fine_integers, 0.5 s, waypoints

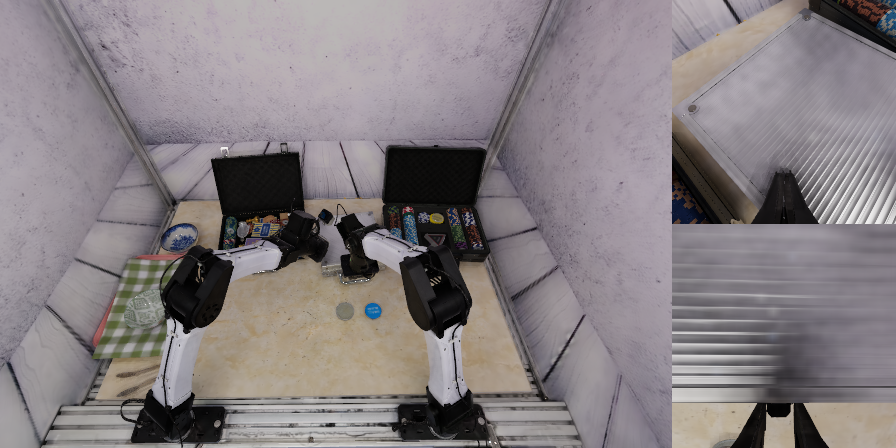R 388 -127 48, 21 3 -98, 15 -99 0, 18. L 487 -27 78, 59 -48 -65, -64 -77 -1, 0. Camera -133 -58 884, 65 0 -76, -1 -100 0
38842,-12650,4759,-31017,-2310,-3333,1761,48659,-2731,7768,24632,-9062,11470,0

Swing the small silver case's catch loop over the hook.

38612,-12657,5071,-31045,-2324,-2949,1706,47546,-2136,5063,25240,-9236,10440,0
